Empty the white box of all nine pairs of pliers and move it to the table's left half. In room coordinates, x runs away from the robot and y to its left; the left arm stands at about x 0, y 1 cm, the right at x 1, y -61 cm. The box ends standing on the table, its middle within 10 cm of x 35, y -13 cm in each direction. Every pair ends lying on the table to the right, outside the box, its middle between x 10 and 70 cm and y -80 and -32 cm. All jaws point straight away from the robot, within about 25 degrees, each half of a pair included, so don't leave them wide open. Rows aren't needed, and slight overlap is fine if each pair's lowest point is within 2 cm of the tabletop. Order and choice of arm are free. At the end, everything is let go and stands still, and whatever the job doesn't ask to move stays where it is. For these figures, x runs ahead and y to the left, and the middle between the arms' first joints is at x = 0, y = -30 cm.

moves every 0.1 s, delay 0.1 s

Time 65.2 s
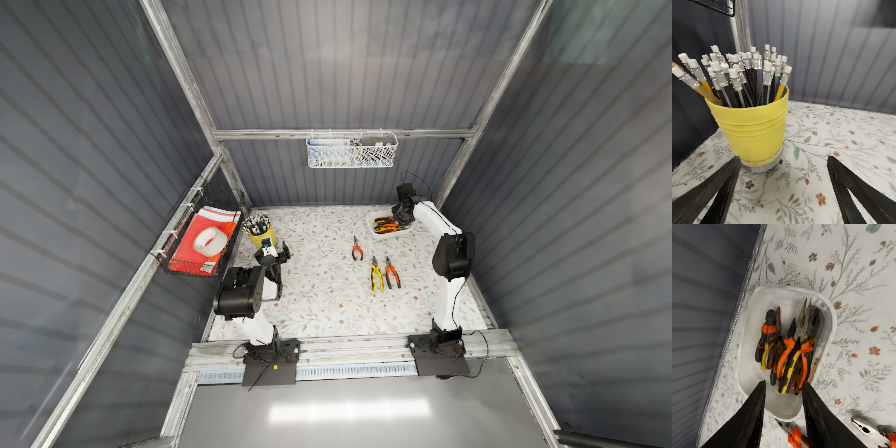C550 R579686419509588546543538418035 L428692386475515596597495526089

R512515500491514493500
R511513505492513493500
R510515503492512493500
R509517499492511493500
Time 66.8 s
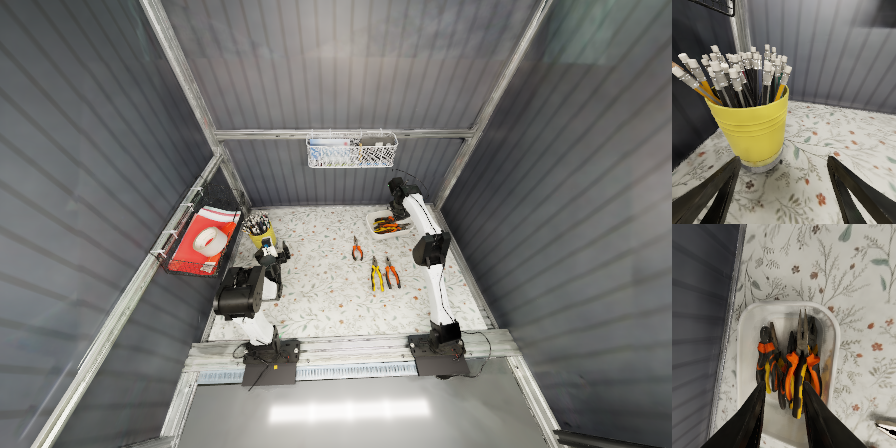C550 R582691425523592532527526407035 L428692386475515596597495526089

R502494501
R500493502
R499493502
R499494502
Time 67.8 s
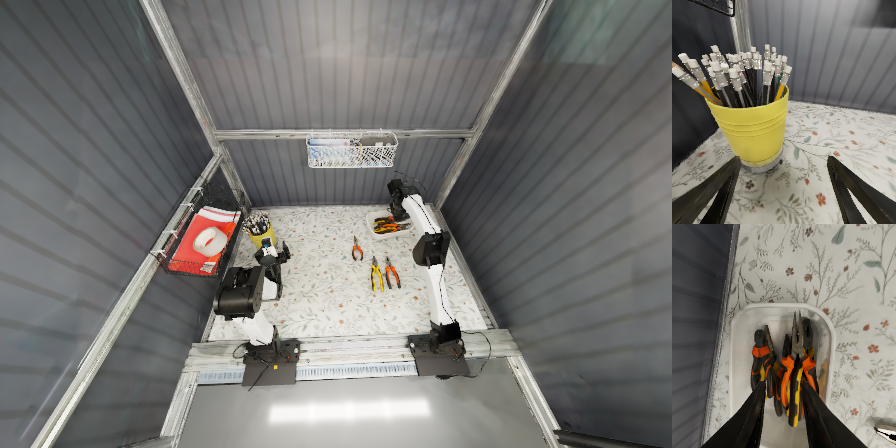C550 R583692425525591532526525407035 L428692386475515596597495526089

R499498500
R500500499
hold
hold
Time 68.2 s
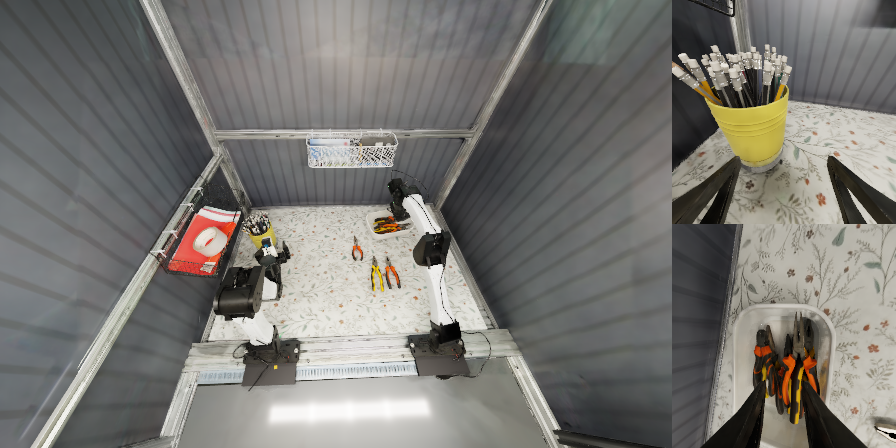C550 R583691425525591532526526407035 L428692386475515596597495526089

hold
hold
R507512500495498506500
R515525500491497511500
R513524499492496510500
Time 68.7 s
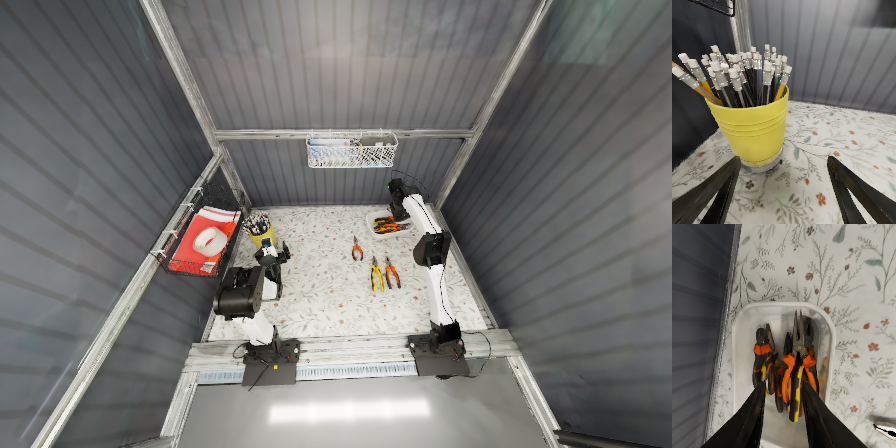C550 R582690425522592533526527407035 L428692386475515596597495526089

R517539498489496510500
R512549496487495509500
R507545499489494510500
R503541500491495507500
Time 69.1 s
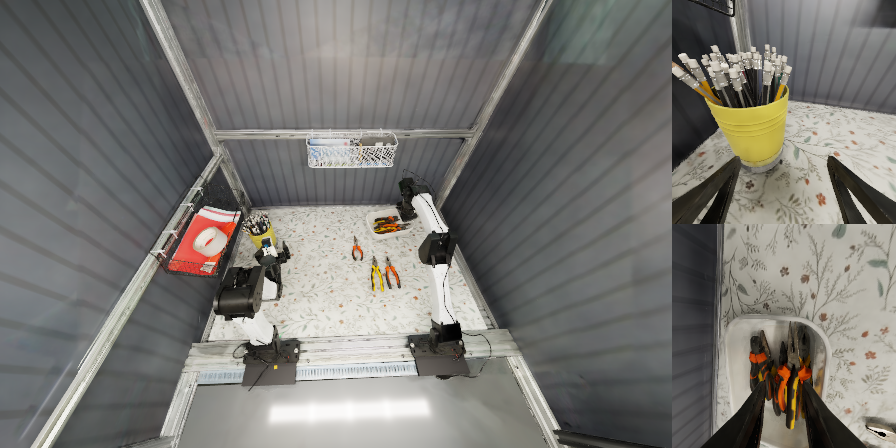C550 R589693425513595528523525406035 L428692386475515596597495526089

R500540501492496504500
R501535502494497502500
R502534503495497501500
R503533503495498501500
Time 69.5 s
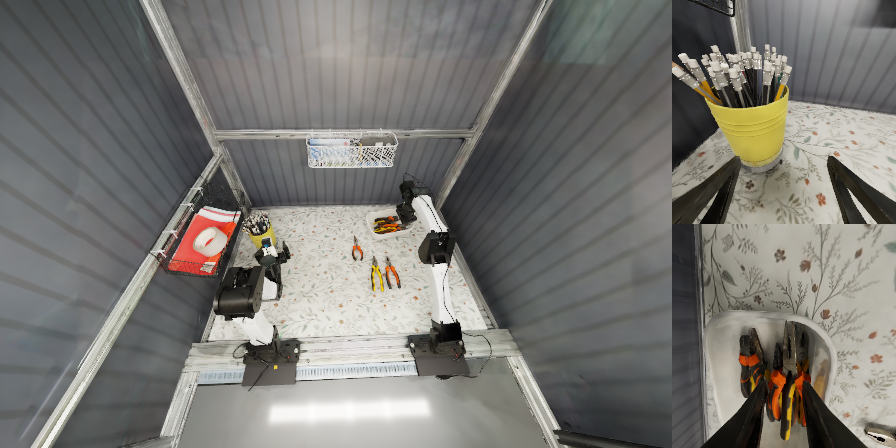C550 R588699425508597525525522406035 L428692386475515596597495526089

R504534502494498501500
R505537501493499500500
R505535500493499500500
R504532498493499500500
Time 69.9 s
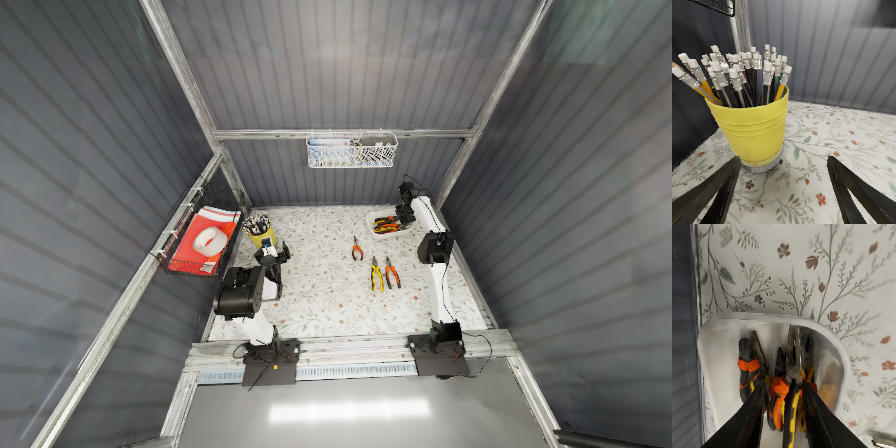C550 R588702427508597525525522406035 L428692386475515596597495526089

R504527497494499500500
R504524497494498500500
R504524496494498500500
R504523495494499500500
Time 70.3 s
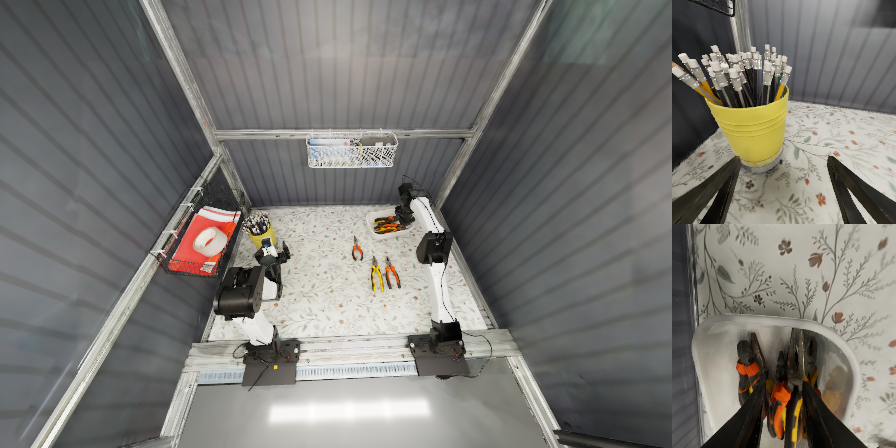C550 R588704428508597525526522406035 L428692386475515596597495526089

R504524494494499500500
R504525493493499500500
R503522494494499500500
R502514498497499500500
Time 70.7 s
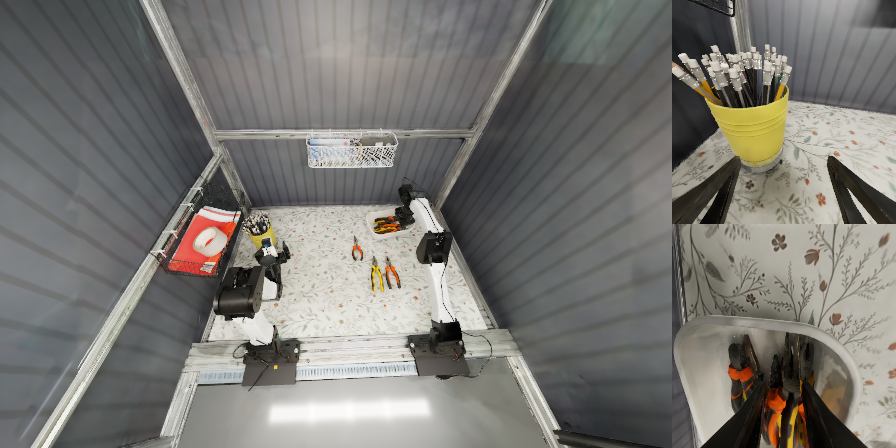C550 R589707427508597521526519405035 L428692386475515596597495526089

R500505500
hold
hold
hold
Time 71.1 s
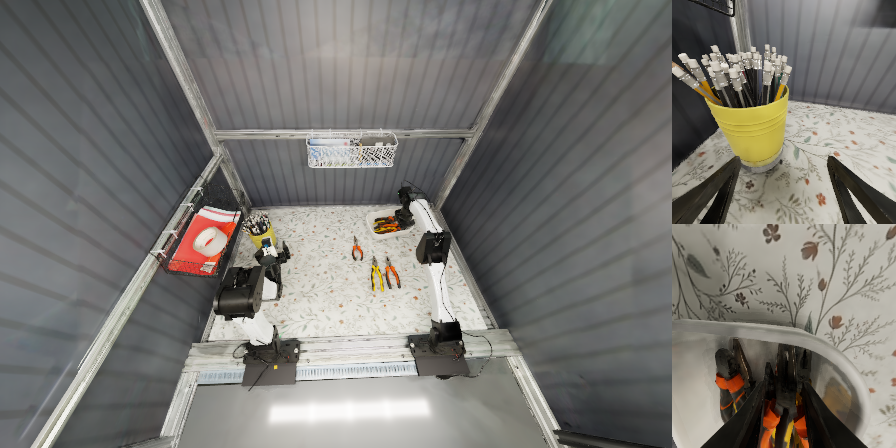C550 R590710426507598519527516405035 L428692386475515596597495526089

hold
R500497501
R500497501
R500496501
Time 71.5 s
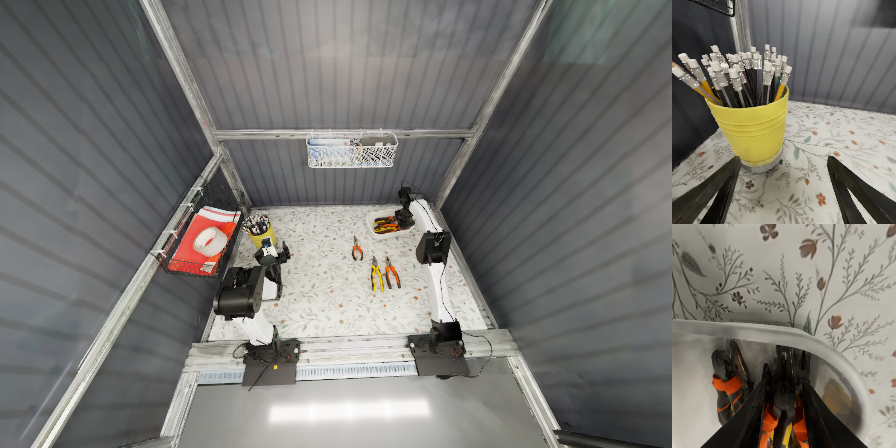C550 R590711426507598518527516405035 L428692386475515596597495526089

R500495501
R499492502
R499492502
R499492502502500501465
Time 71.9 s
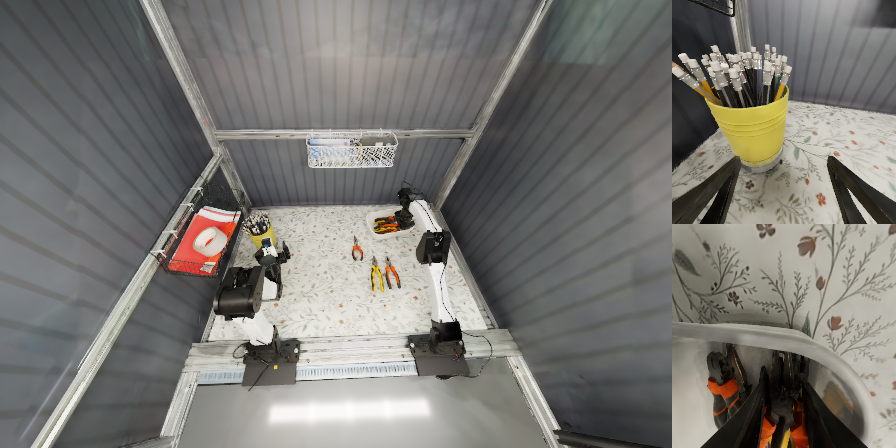C550 R590712426508598517527515405035 L428692386475515596597495526089

R499493502502500501465
R499495503502500501481
R500498501500500500482
R500497501500500500482
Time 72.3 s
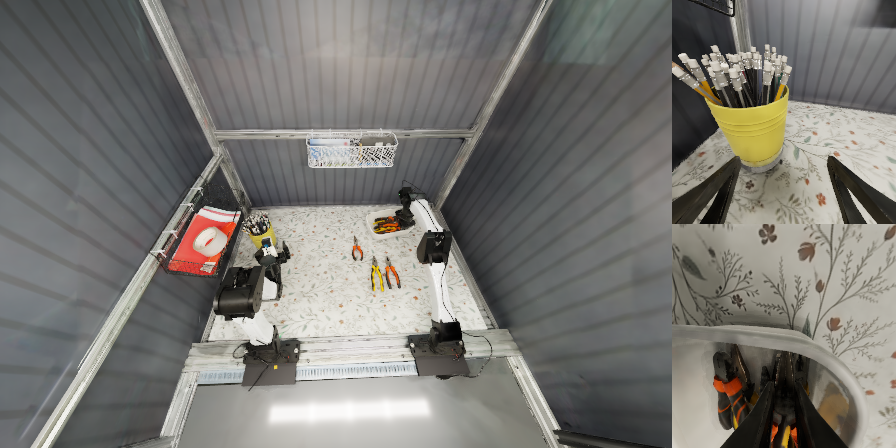C550 R590711426507598519526516405018 L428692386475515596597495526089

R500497501
R500485499502500500490
R500471497504500500490
R500452498508500500490
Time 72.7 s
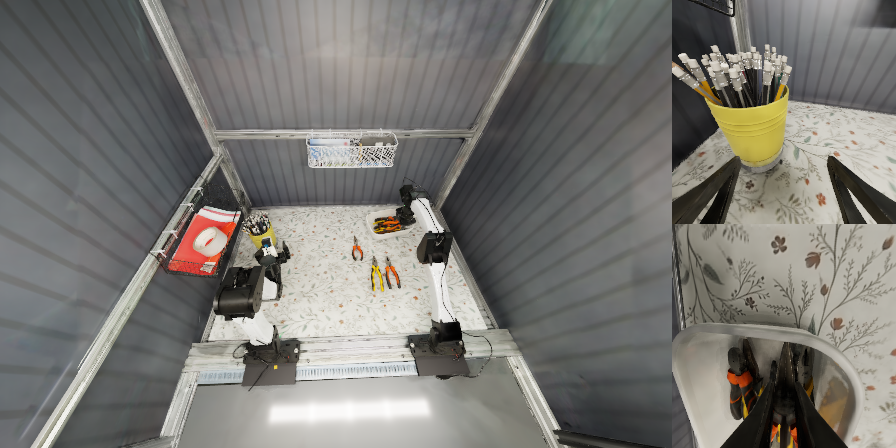C550 R590708427507597521526519405018 L428692386475515596597495526089

R501431500513500500490
R501437502513500500490
R500456501509500500490
R501481500504500500490
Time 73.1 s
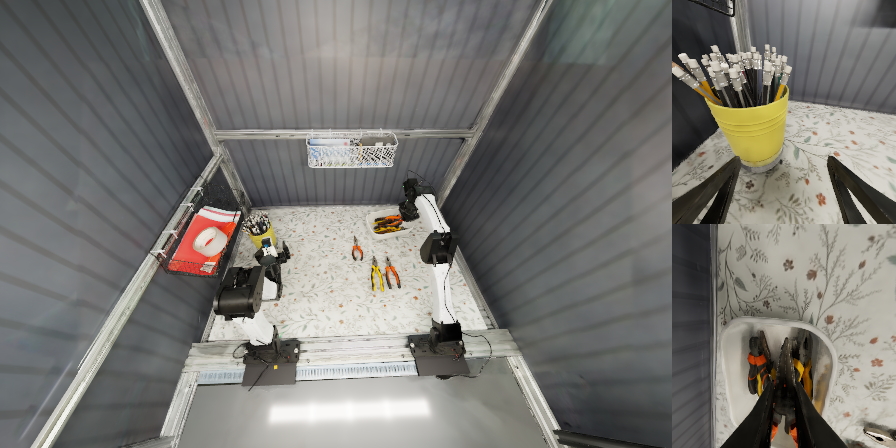C550 R590693427506595529526527407018 L428692386475515596597495526089

R501497500
R500500501
R500500501
R512499498500492499490
R524499497500484498490
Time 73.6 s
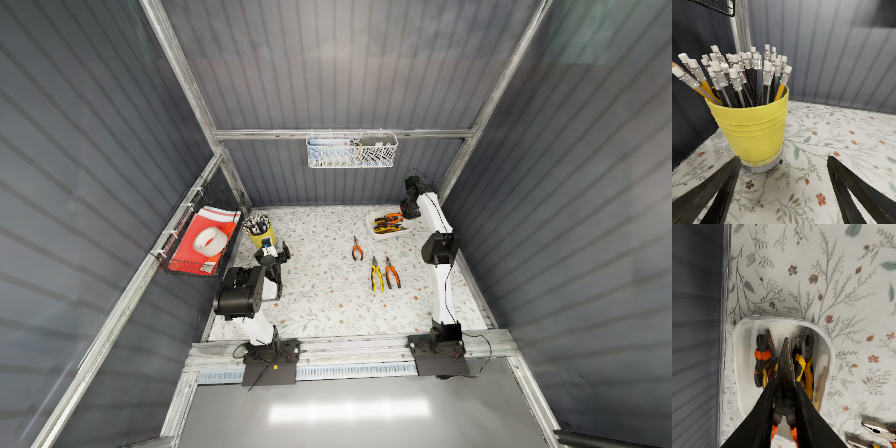C550 R590691426506595531527528408018 L428692386475515596597495526089

R533498495500477498490
R541487499503474498490
R540479503506471498490
R534478502506468498490
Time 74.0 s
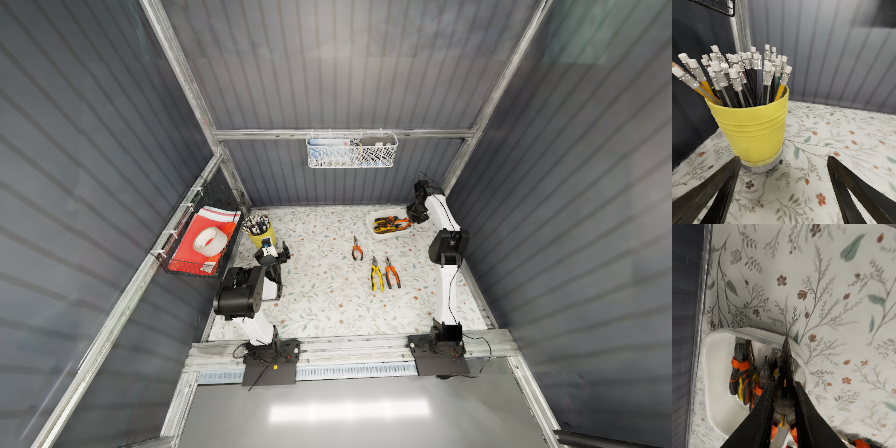C550 R601696423502597525544522413018 L428692386475515596597495526089

R528484500505467499490
R525487499504466499490
R523491499503466499490
R521497498502467499490
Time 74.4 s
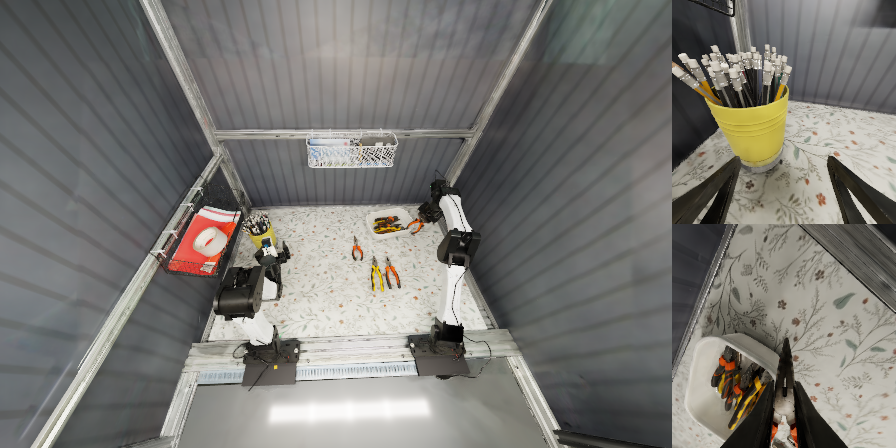C550 R613693422496596527567522429018 L428692386475515596597495526089

R517512497500467499490
R513529493496467499490
R509537493495467499490
R507536496497467499490
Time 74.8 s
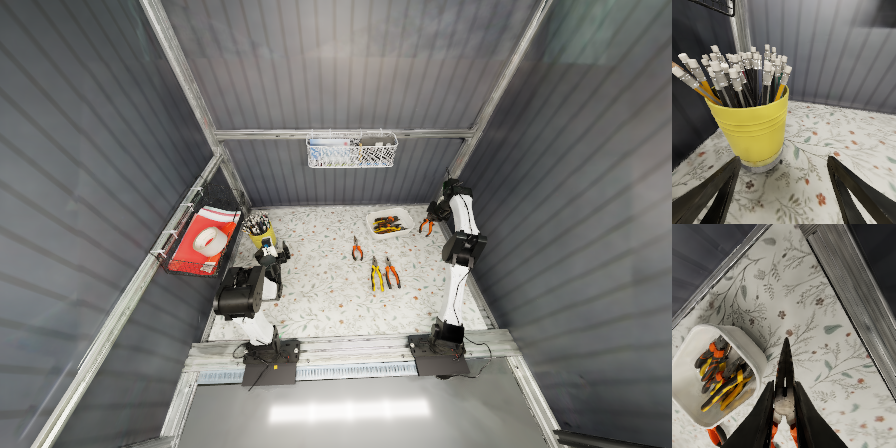C550 R621693421491596527585521452018 L428692386475515596597495526089

R505535498499467499490
R503535500499468499490
R500537501499470500490
R498538501499474500490
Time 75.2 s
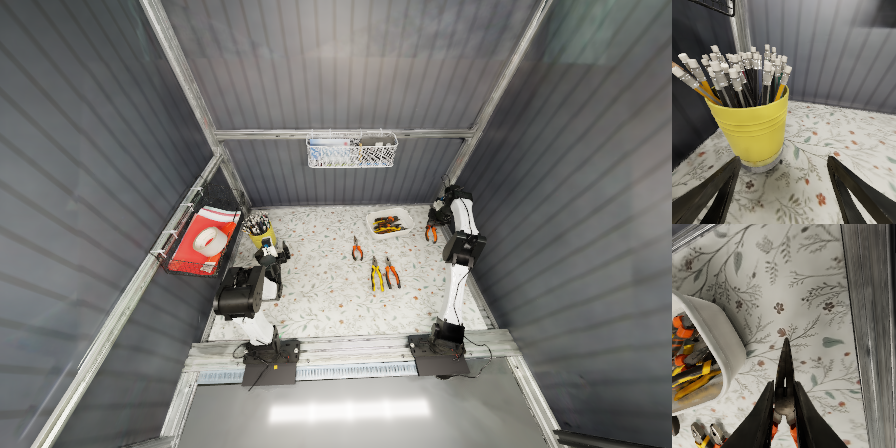C550 R624702420487597522596517479018 L428692386475515596597495526089

R496534498499478501490
R496523499500485501490
R497519501500491502490
R498517503500495503490
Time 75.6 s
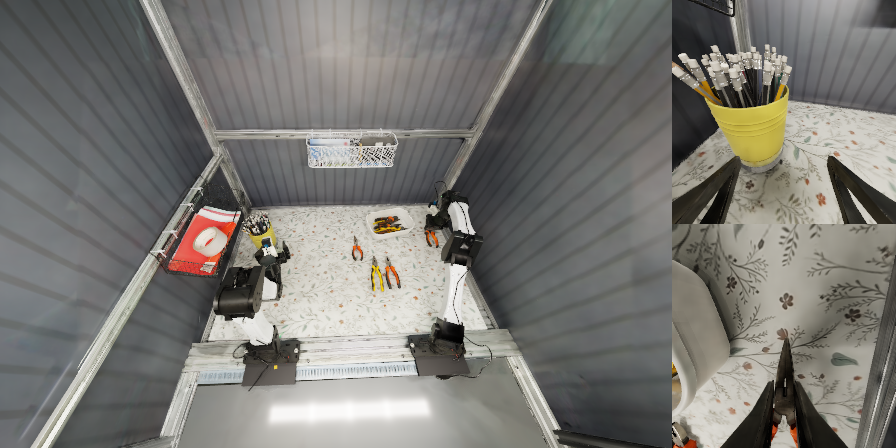C550 R624710419485597517599515498018 L428692386475515596597495526089

R498519502499497503490
R498521501498499503490
R498520500498500503490
R498519501498500503490
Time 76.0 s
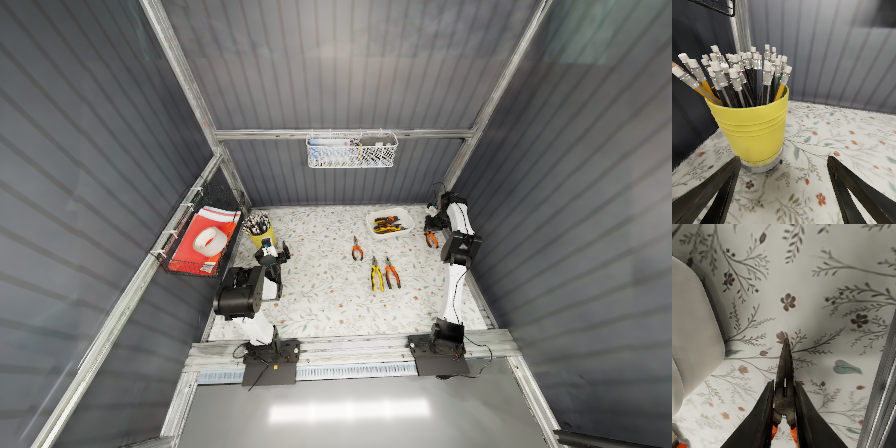C550 R624713419485597516599515501018 L428692386475515596597495526089

R498520500498500504490
R498520499498500504490
R498516499498500503490
R498512499499500503490
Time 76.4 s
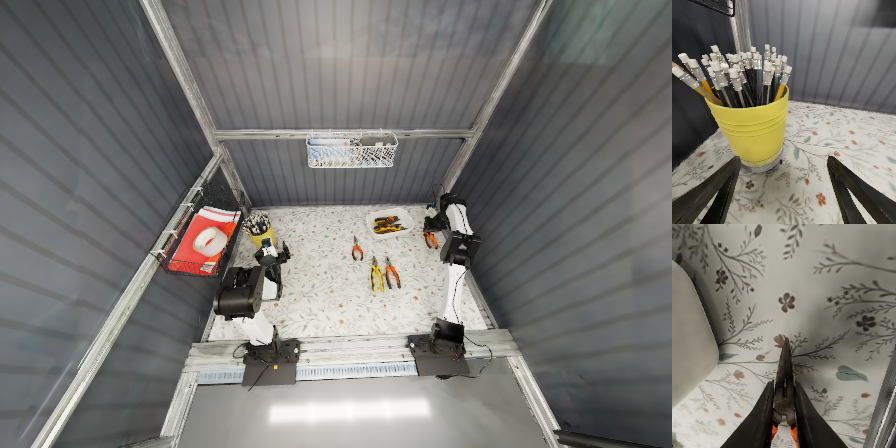C550 R624715420485598516599515501018 L428692386475515596597495526089

R497512499498500503490
R497512498498500503490
R498511498498500503490
R498509498498500503490
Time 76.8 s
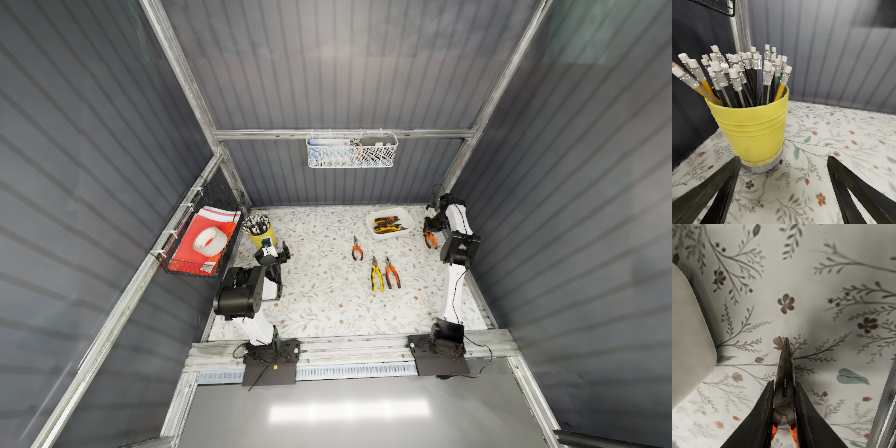C550 R624716420484597516599516501018 L428692386475515596597495526089

R498507498
R499503499
R500498501
R499498501
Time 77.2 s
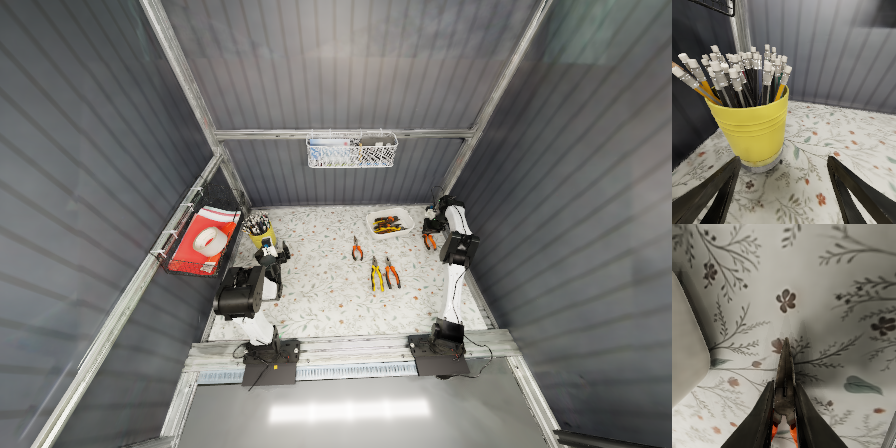C550 R623718420482597515598518501018 L428692386475515596597495526089

hold
hold
hold
hold
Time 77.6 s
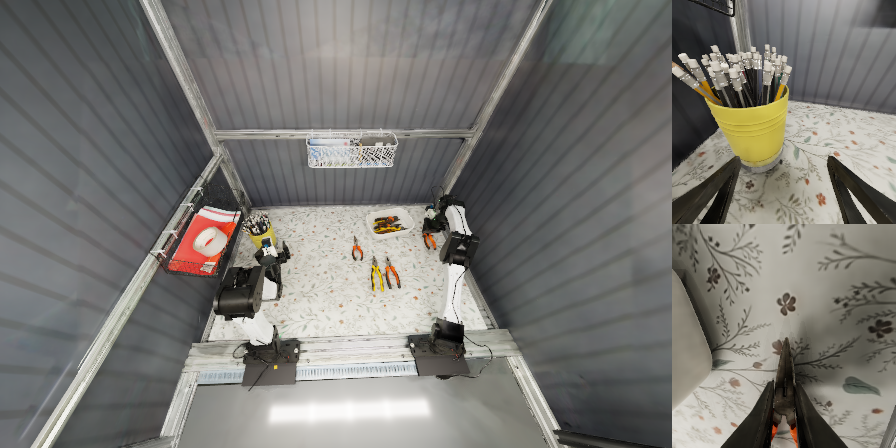C550 R623718420482597515598518501018 L428692386475515596597495526089

hold
R500499499500500500516
R500500500500500500516
R500500500500500500514
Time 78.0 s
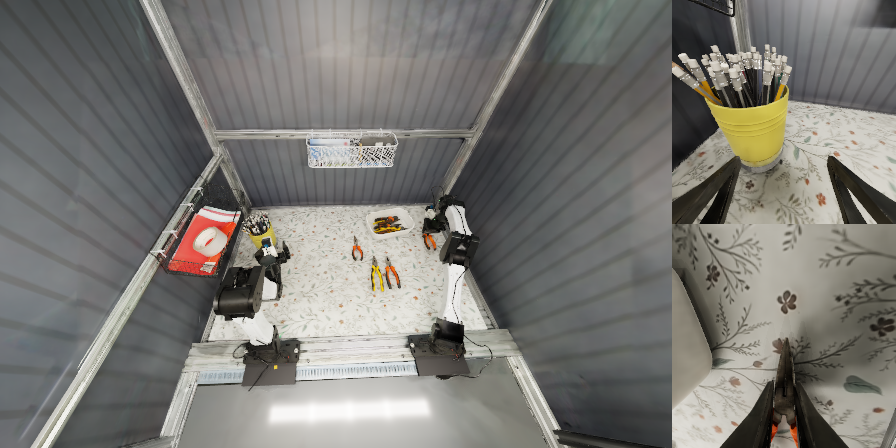C550 R623718420482597515598518501026 L428692386475515596597495526089

hold
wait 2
R504477500504500499500
R509454500507500498500
R507440501508508499500
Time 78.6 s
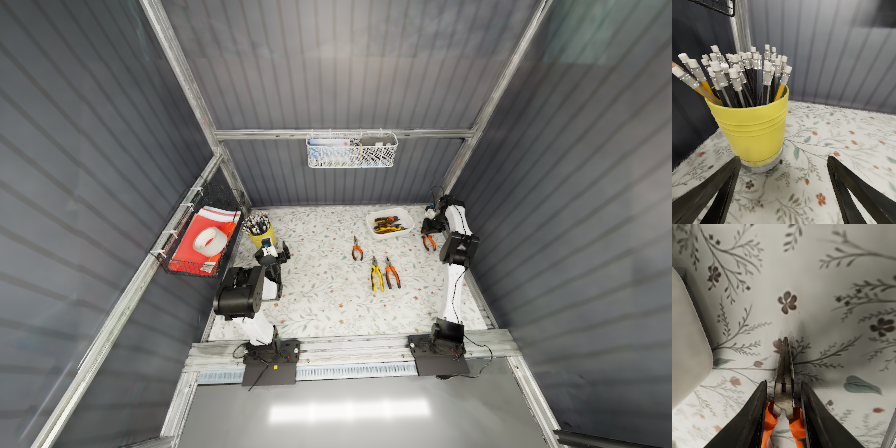C550 R623718420482597515598518501033 L428692386475515596597495526089

R505429503510515500500
R496432505509522501500
R487442506506526503500
R478461506504528504500
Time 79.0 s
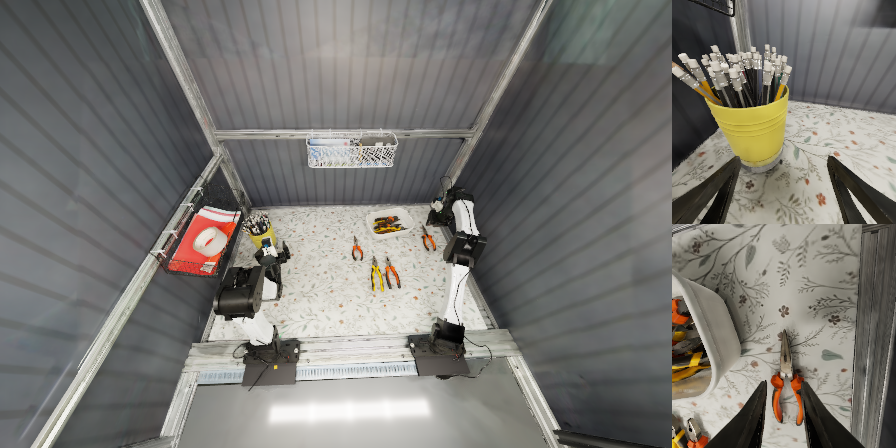C550 R625701421484596525598518490033 L428692386475515596597495526089

R469476508503529504500
R461484511504529502500
R461482519509530500500
R476481520511524498500
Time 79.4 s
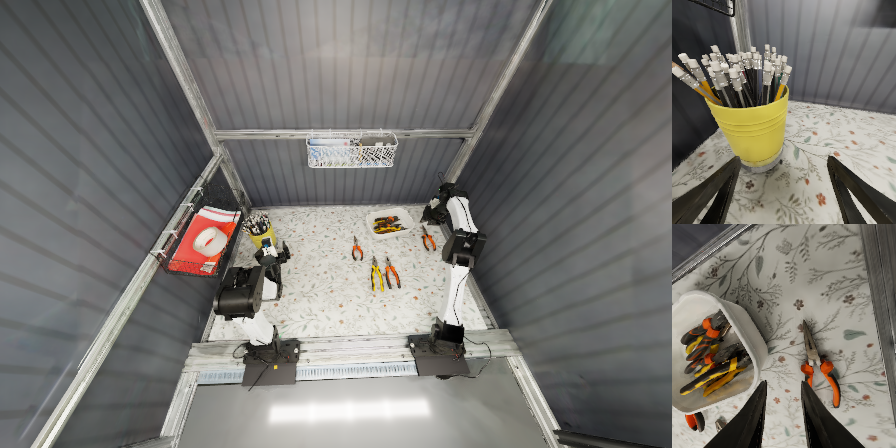C550 R613697420486596525592522467033 L428692386475515596597495526089

R478482522512525498496
R477483524513526498500
R484485519511523498500
R477484520512524498500
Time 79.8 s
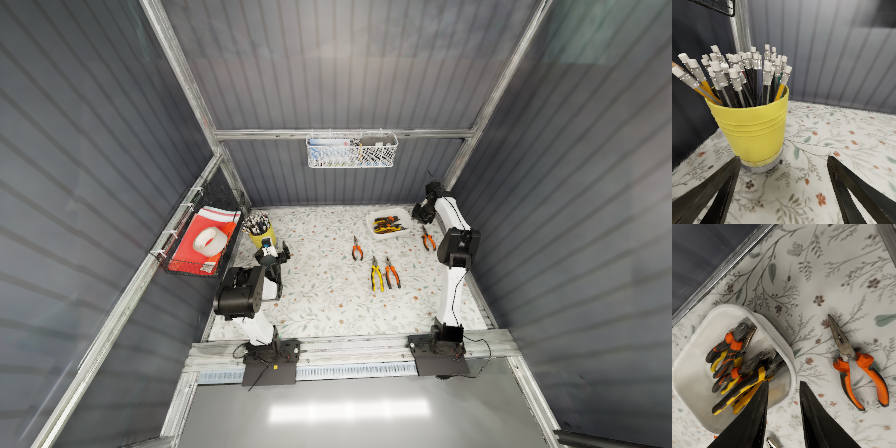C550 R602697424491594532584525451030 L428692386475515596597495526089

R472482521513525498500
R479481518512523498500
R476481518512524498500
R475481519513526499500
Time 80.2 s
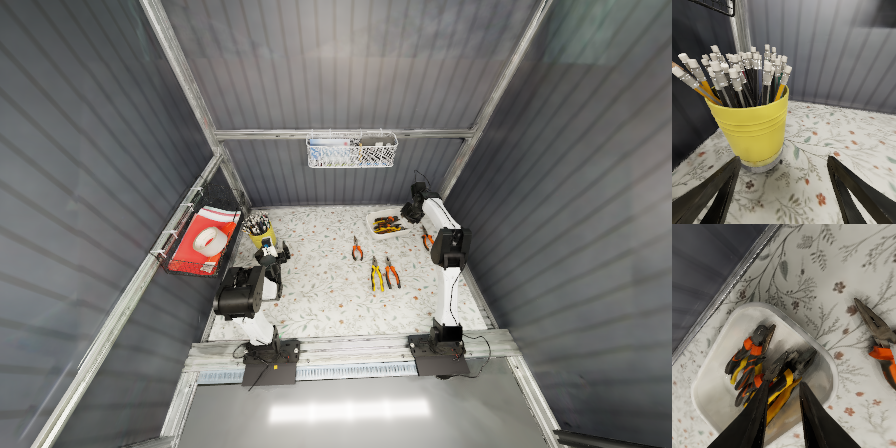C550 R591697428497593537574527439030 L428692386475515596597495526089

R483482517511523498500
R479483518512523498500
R480487519511523498500
R482497516509523498500
